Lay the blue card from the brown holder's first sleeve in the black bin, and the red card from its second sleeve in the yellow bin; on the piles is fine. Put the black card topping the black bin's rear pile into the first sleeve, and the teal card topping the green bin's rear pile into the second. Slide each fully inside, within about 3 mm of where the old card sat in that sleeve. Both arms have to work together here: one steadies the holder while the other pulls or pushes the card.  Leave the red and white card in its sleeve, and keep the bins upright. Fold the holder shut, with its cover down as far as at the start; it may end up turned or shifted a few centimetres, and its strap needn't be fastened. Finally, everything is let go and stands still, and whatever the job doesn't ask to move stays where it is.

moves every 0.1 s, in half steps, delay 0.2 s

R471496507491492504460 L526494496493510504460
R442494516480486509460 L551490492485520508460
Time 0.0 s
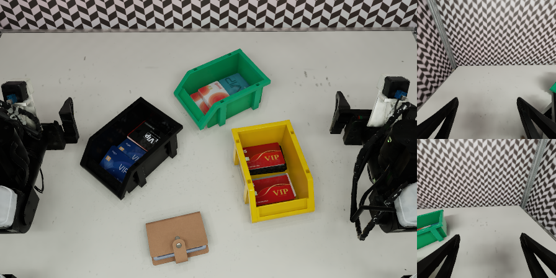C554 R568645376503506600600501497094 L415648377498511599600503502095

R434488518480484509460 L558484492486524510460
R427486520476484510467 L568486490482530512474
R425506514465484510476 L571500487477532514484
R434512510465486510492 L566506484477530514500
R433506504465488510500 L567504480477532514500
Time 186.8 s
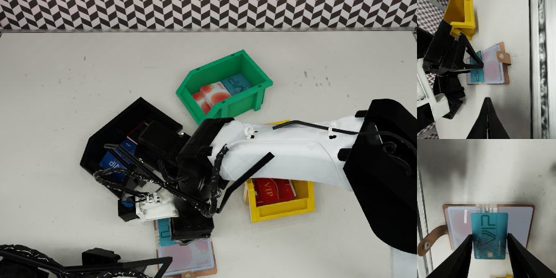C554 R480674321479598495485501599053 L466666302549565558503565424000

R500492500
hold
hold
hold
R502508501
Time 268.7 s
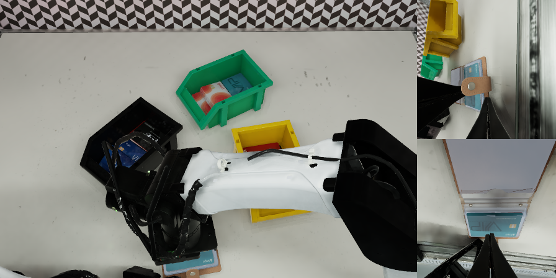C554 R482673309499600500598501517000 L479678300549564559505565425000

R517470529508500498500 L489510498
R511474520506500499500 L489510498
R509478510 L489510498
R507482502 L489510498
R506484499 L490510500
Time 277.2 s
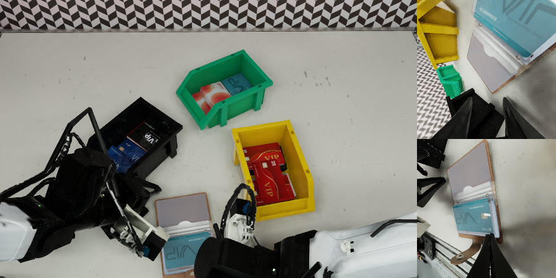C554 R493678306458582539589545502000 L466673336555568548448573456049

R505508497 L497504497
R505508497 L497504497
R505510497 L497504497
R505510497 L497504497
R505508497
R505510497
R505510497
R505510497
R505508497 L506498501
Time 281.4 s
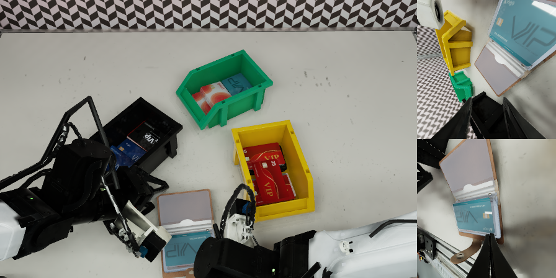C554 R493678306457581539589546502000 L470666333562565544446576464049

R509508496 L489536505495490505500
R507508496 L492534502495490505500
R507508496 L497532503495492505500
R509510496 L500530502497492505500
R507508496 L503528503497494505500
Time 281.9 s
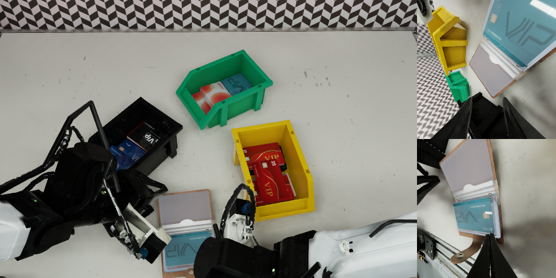C554 R493678306457581539589546502000 L470669334560567543445574462049

R507508496 L509520502500494502500
R507508496 L514514505502494500500
R507508496 L516508506503494497500
R507508496 L516506506503494497500
R507508496 L514504505503494497500
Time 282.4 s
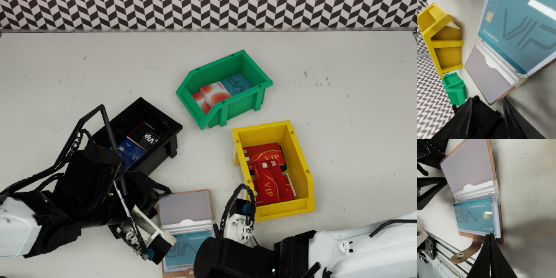C554 R493678306457581539589546502000 L471672334559569543444573460049

R507508496 L517500504503496495500
R507508496 L524500505502496493500
R507508496 L521500503502498493500
R507508496 L521496501502498493500
R507508496 L516494500502500493500
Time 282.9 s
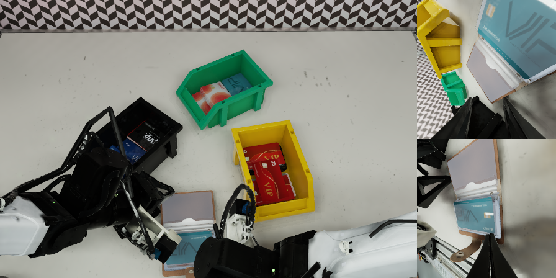C554 R493678306457581539589546503000 L473673335557568545444573460049

R505506497 L512496499501498494500
R505506497 L507498502
R505506497 L506500501
R505506497 L504502499
R505506497
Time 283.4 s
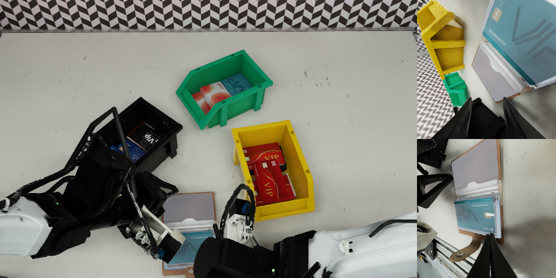C554 R493678306457581539589546503000 L475672335559567546446575461049

R505506497
R505506497 L498504499
R505506497 L498506499
R505506497 L496506499
R505506497 L496504499
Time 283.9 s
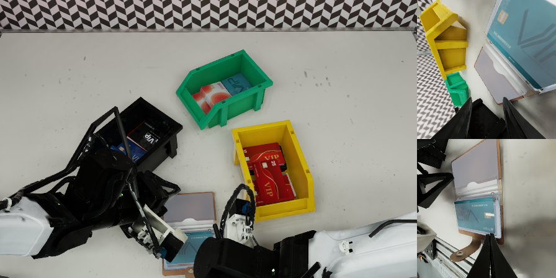C554 R493678306457581539589546503000 L476672335560566546448575460049

R505506497 L496504499
R505506497 L496504499
R505506497 L496502499
R505506497 L498502499
R505506497 L498502499
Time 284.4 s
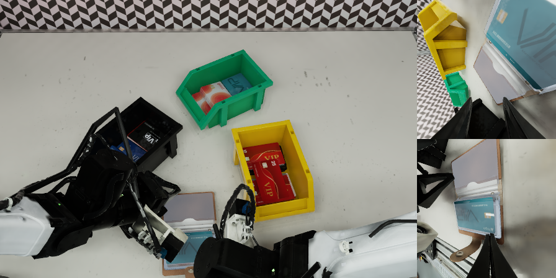C554 R493678306457581539589546503000 L475672335559566546447575460049

R505506497 L498502499
R505506497 L498502499
R505506497 L498502499
R505506497
R505506497
R505506497 L498496499
R505506497 L496490499
R505506497 L496484499
R505506497 L498480500
R505506497 L493482504503500497500
R505506497 L485484508506500492500
R505506497 L478484510510498489500
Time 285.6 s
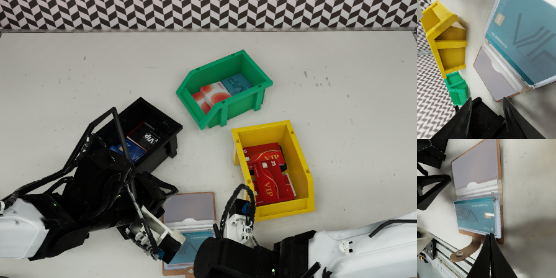C554 R493678306457581539589546503000 L474671334559566546447575460049

R505506497 L477488506511500487500
R505506497 L485488508514502482500
R505506497 L495488514518504479500
R505506497 L504488516516506482500
R505506497 L513486513513508487500
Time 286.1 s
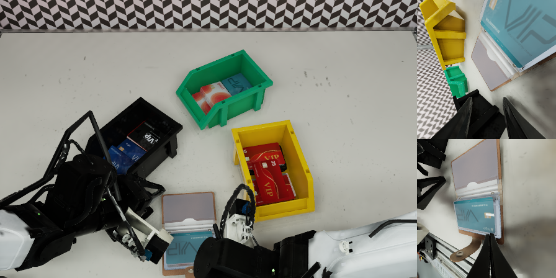C554 R493678306457581539589546503000 L468672335559562551452578460049

R505506497 L518484514511508487500
R505506497 L515488513510506489500
R505506497 L511496510508506492500
R505506497 L510496508508504492500
R505506497 L510494508508506492500
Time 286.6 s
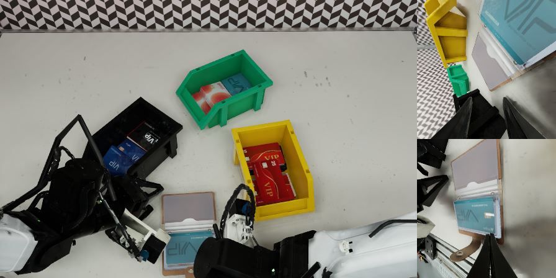C554 R493678306457581539589546503000 L468673336563558552455582463049

R505506497 L513494509506506492500
R505506497 L513494509507506494500
R505506497 L512496507505508495500
R505506497 L510496506503506497500
R505506497 L507496504503506497500
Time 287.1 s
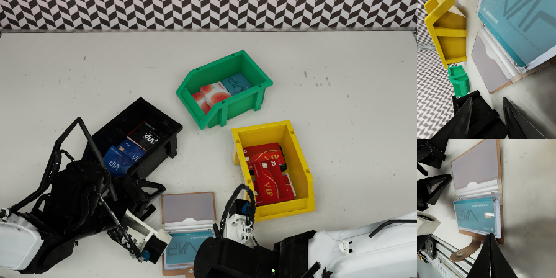C554 R493678306457581539589546503000 L469674337564555553457583466049

R505506497 L507496502
R505506497 L507496502
R505506497 L505496503
R505506497 L504498501
R505506497 L504496501
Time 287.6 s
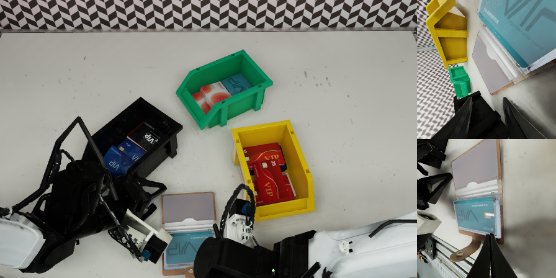C554 R493678306457581539589546503000 L470674337565554553457584467049

R505506497 L504498501
R505506497 L502498501
R505506497 L502498501
R505506497
R505506497
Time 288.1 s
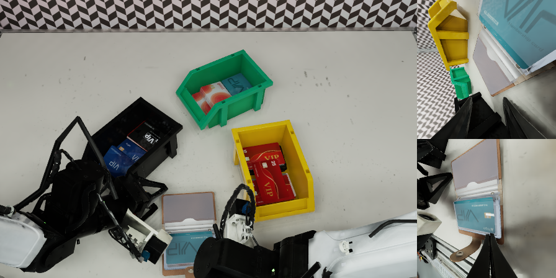C554 R493678306457581539589546503000 L470674337567554552457584468049

R505506497
R505506497
R505506497
R505506497
R505506497
R505506497
R505506497
R505506497
R505506497
R505506497
R505506497
R505506497
R505506497
R505506497 L505498503
R505506497 L509498504
R505506497 L511498503
R505506497 L513498503
R505506497 L513500503500500500500
R505506497 L512500505
R505506497 L512498505
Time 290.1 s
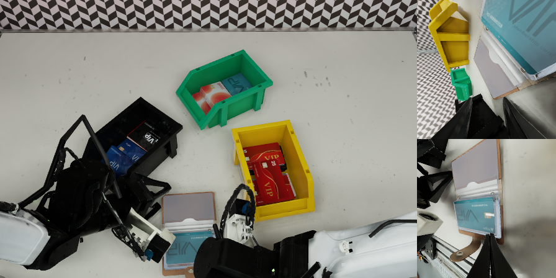C554 R493678306457581539589546503000 L472674338567554551456584469049

R505506497 L513500503
R505506497 L511500502
R506506499 L508500498
R508506498 L505500497
R508506498 L503500497
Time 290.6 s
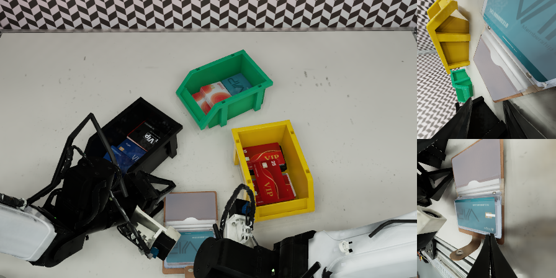C554 R493678306457581539589546503000 L474674339567554551456584469049

R505506497 L503500497
R505506497 L503500497
R505506497 L503500497
R506506499 L503500497
R506506499
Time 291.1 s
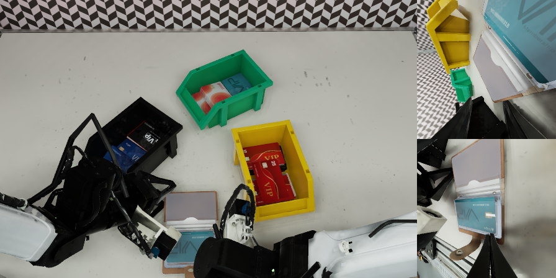C554 R493678306457581539589546503000 L474674339566554552456584468049

R505506497
R505506497 L503496495500504498500
R505506497 L503492495
R506506499 L502488493501506496500
R505506497 L504484493501506496500
R505506497 L504480491501508496500
R505506497 L503478489501510498500
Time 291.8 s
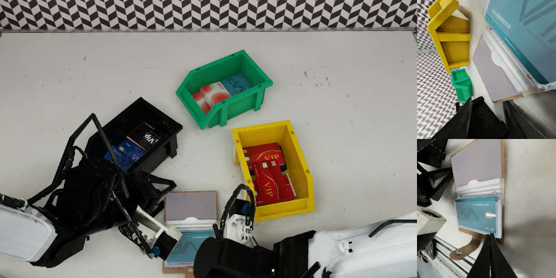C554 R493678306457581539589546503000 L474674339567554552457584468049

R506506499 L503478487500512498500
R506506499 L503480487498512500500
R505506497 L503488489498510500500
R505506497 L502496489498508500500
R506506499 L498502492499506502500
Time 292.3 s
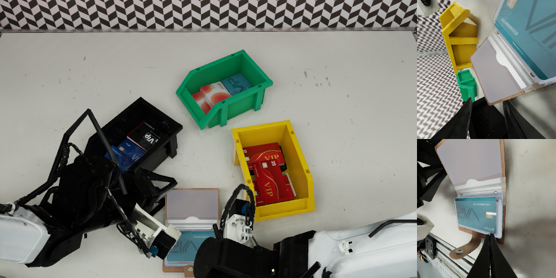C554 R493678306457582539589546503000 L475669338569551551458586471049

R508506498 L498502492499506502500
R506506499 L498502492499506502500
R505506497 L499500494
R506506499 L499500496
R506506499
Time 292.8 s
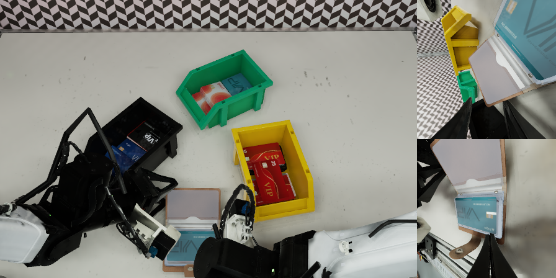C554 R493678306457582539589546503000 L475669337570552549457585471049

R508506498
R505506497
R505506497
R506506499
R506506499
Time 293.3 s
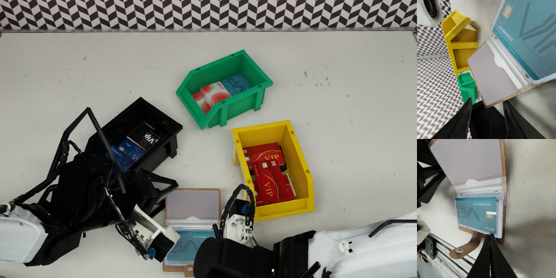C554 R493678306457582539589546503000 L475669336571552548456585472049

R508506498 L502504501
R508506498 L503508503500502500500
R506506499 L505512505
R506506499 L508512508
R506506499 L509506512504502499500
R506506499 L510498514508502498500
R505506497 L512496514508502498500
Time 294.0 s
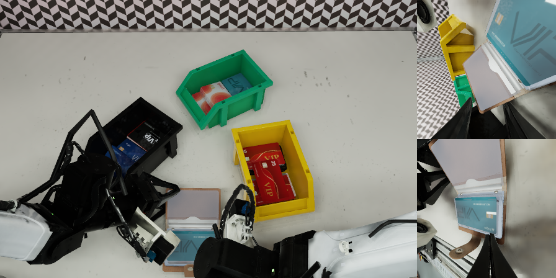C554 R493678306457582539589546503000 L476672335572554544454584470049

R505506497 L513496511507504496500
R506504499 L511494510505504497500
R508504498 L508492508505502497500
R508506498 L508490506505502497500
R506506499 L506492507505500497500
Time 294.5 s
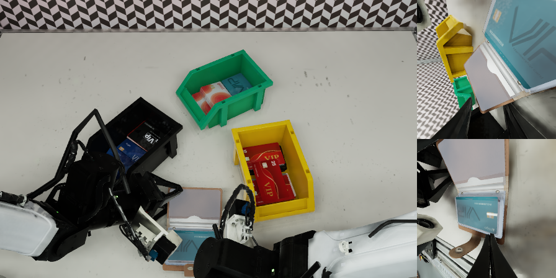C554 R493678306457582539589546503000 L477673336572554543454584472050

R506504499 L506494507
R506504499 L504494507
R506504499 L501496506
R506504499 L499496504
R506504499 L499498504
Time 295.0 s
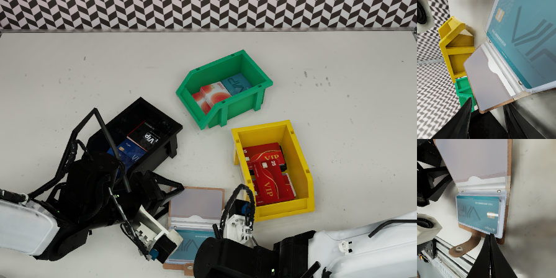C554 R493678306457582539589546503000 L478672337573553543454585473050

R506504499
R506504499
R506504499
R506504501 L496502501
R506504501 L496502501
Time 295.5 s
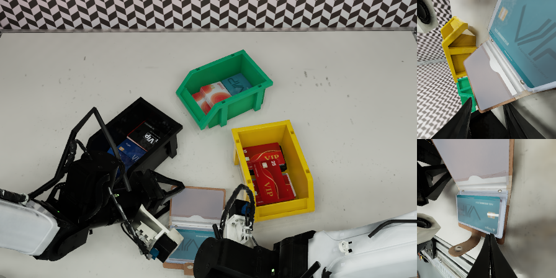C554 R493678305457582538589546503000 L478672337574552543455586474050

R506504499 L498502500
R506504499
R506504499 L496502501
R506504499 L497504503
R506504499 L496502501
R506504499
R506504499
R506504499
R506504501
R506504501
R506504499
R506504499
R506504499 L501502504
R506504499 L504500509
R506504499 L507498513498502500500
R506504501 L509496518
R506504501 L510494522
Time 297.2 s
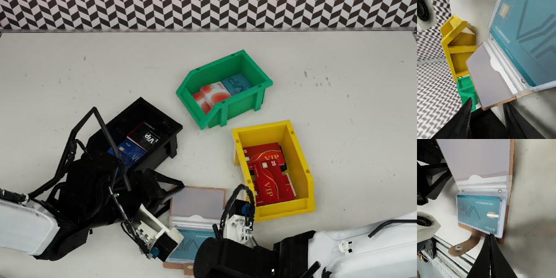C554 R493678305457582538589546503000 L478672338573552544455585474050

R506504499 L511496520500506500500
R506504499 L510494506501512496500
R506504499 L508492492502520493500
R506504499 L506486484504524491500
R506504499 L507484480505526488500
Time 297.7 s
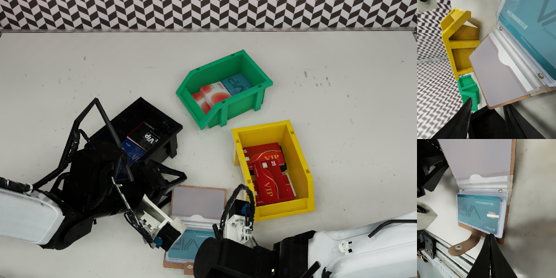C554 R493678305457582538589546503000 L479670341574551544455586475050

R506504499 L508486482504522491500
R506504501 L508488484504516491500
R506504501 L509492486502512493500
R506504499 L507492486502512493500
R506504499 L507494486501510496500
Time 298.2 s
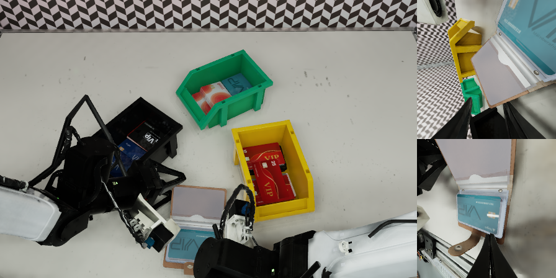C554 R493678305457582538589546503000 L479669340578548539457588479050

R506504499 L507494486501510496500
R506504501 L505496488501508496500
R506504499 L505498488499506496500
R506504499 L504500491
R504504499 L502502493
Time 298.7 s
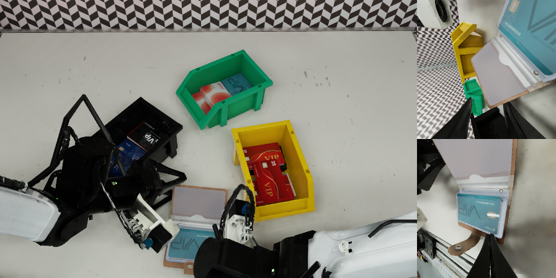C554 R493678305457582538589546503000 L479668340580546538458589481050

R506504499 L501504496
R506504499 L499504496
R506504499 L499504496
R506504501 L500504498
R506504501 L500504498
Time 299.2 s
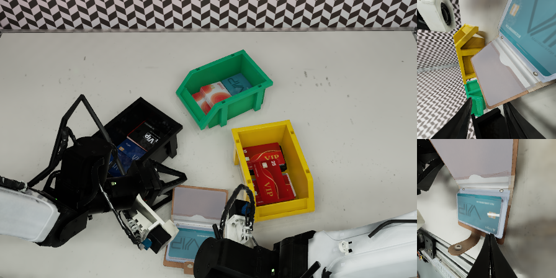C554 R493678305457582538589545503000 L480667339581545537458589482050

R506504501 L500504498
R506504499 L500504498
R506504499 L500504498
R506504499 L500504498
R504504499 L500504498
R506504499 L500504498
R506504499
R506504501
R506504501
R506504499
R506504499
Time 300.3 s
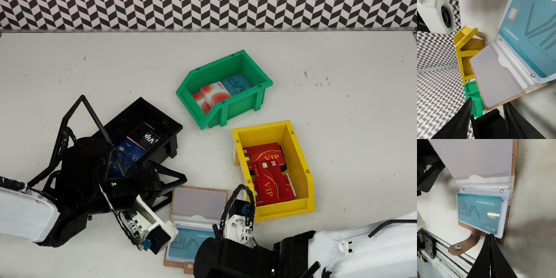C554 R493678305457582538589545503000 L480668339581546536458589481050

R506504499 L498498499504504499500
R506504499 L497494495503506497500
R504504499 L498492490505510495500
R506504501 L497488488506514492500
R506504501 L499484486508516492500
R506504499 L499480488508516492500
R504504499 L502478489510514491500
R506504499 L502480489510514491500
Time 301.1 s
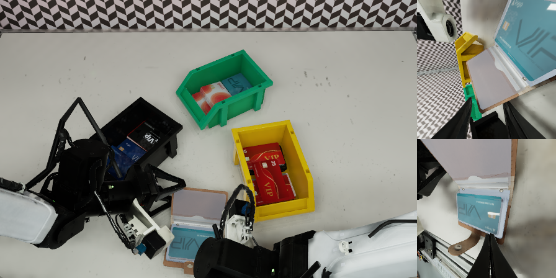C554 R493678305457582538589545503000 L479668336584545531459589482050

R506504499 L500480490510514491500
R506504499 L499478488510514491500
R506504499 L499478488510514491500
R506504499 L501480494509510494500
R506504501 L500484498507508496500
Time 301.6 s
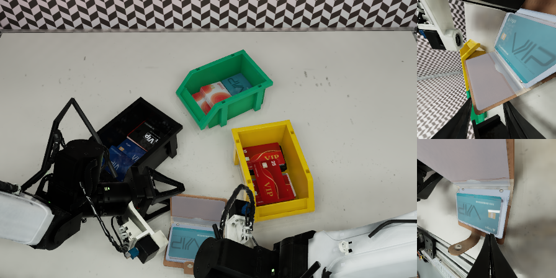C554 R493678305457582538589546503000 L479667333587541526461591485050

R506504501 L500486502507504496500
R506504501 L499488504507504496500
R506504499 L499488506508502498500
R506504499 L499488506508502498500
R506504499 L499490506508500498500
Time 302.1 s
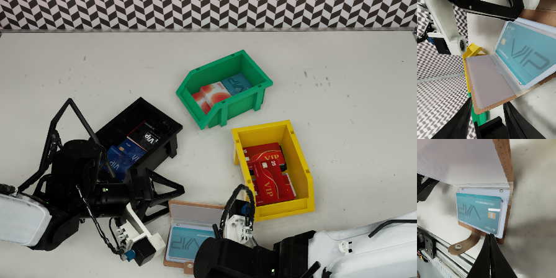C554 R493678305457582538589546503000 L479666332589540523462592487050

R506504499 L500492508506500499500
R506504499 L498494509
R506504501 L500494508
R506504501 L500496508
R506504501 L500496508
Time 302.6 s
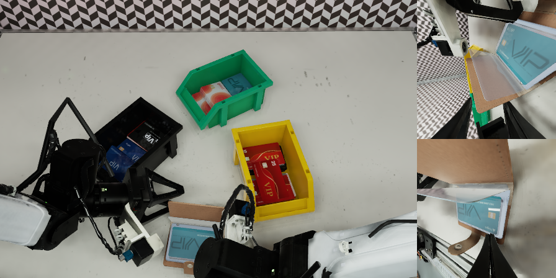C554 R493678305457582538589546503000 L479665332590539522463592489050

R506504499 L500496508
R506504499 L499498506
R506504499 L499498506
R506504501 L499498506
R506504501 L499498506
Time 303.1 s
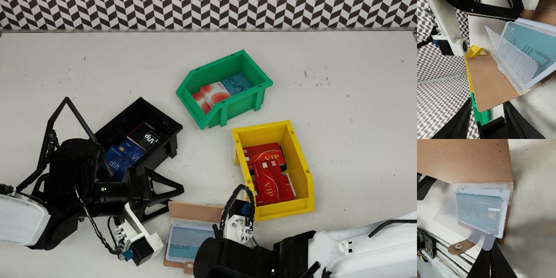C554 R493678305457582538589546503000 L479665332590538522463592490050

R506504501 L499500504
R506504499
R506504499
R506504499
R506504501
R506504501 L500506510499492502500
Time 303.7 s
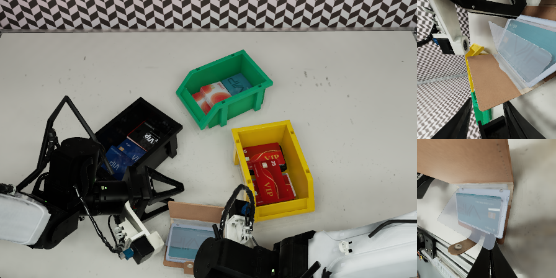C554 R493678305457582538589546503000 L479664333590538523463592490050

R504504501 L503512520499486504500
R506504499 L504518526496480509500
R506504499 L505522528493476512500
R506504499 L505520521491478513500
R506504499 L504520516490480511500
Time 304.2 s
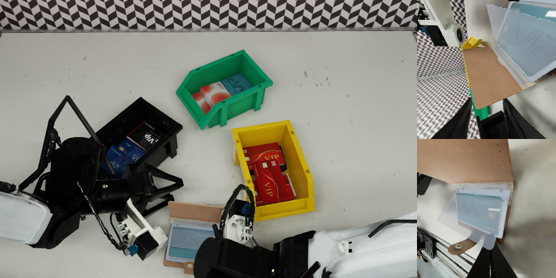C554 R493678305457582538589546503000 L479665336586540530461591489050

R506504499 L500526510488484511500
R506504501 L499530506486486512500
R506504501 L501532506485486514500
R506504501 L501534504485486514500
R506504499 L502530500486490512500
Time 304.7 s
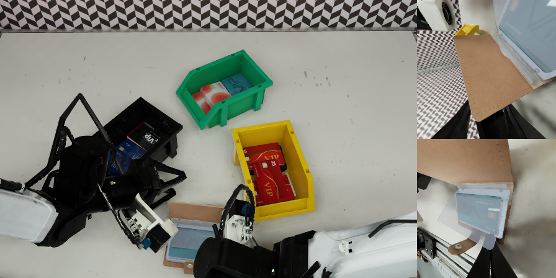C554 R493678305457582538589546503000 L480667340580545539458589484050

R506504499 L499526496487494507500
R506504499 L500522492489496505500
R506504501 L502518491488498503500
R506504501 L502516491490500502500
R506504501 L503516489490500502500
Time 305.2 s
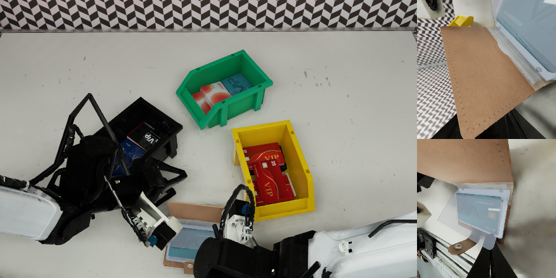C554 R493678305457582538589546503000 L479669342576549542455587480050

R506504499 L504512491492500502500
R506504499 L502508493
R506504499
R506504501
R506504501
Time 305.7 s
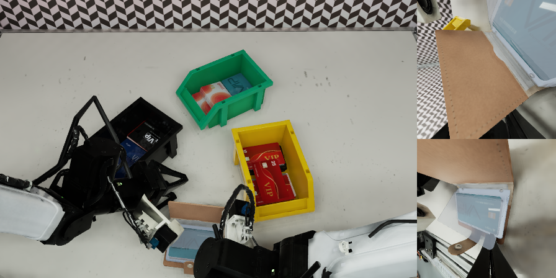C554 R493678305457582538589546503000 L480671340576552540454585476050

R506504501
R506504499
R506504499 L486498493496502501460
R504504499 L471498484492502502460
R506504499 L459496475490504500469
R506504499 L453494468489506498489
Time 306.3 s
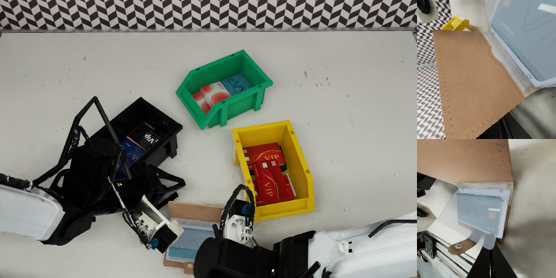C554 R493678305457582538589546503000 L479671340575553539453585475021

R506504501 L458506453486508501500
R506504501 L465512441482510502500
R506504501 L470512435482510502500
R506504499 L470510437482508502500
R506504499 L477512438483510504500
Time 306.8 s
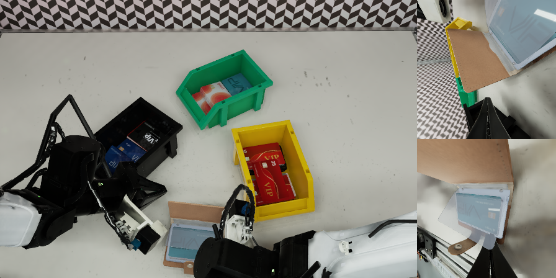C554 R493678305457582538589546503000 L472668337575554538454584470000

R506504499 L484512436485510508500
R506504501 L488512435488512509500
R506504501 L488512435490512509500
R506504501 L497516447490512511500
R506504499 L502520458489510513500
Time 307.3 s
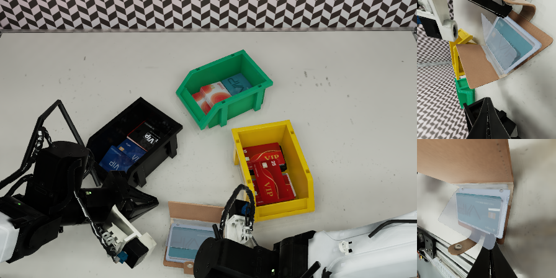C554 R493678305457582538589546503000 L470665329576557533453582468000

R504504499 L509520469491508513500
R506504499 L514506480494506510500
R506504499 L521498493498504507500
R506504501 L527494500
R506504501 L527498502499498504500
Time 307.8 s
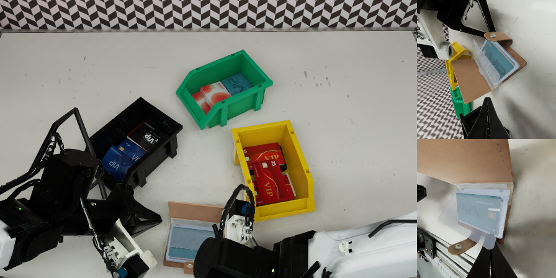C554 R493678305457582538589546503000 L472667322574563524446577467000

R506504501 L530496505
R504504499 L525490519501496504500
R504504499 L519486535503496503500
R504504499 L514486542503496503500
R506504499 L509494537501498506500
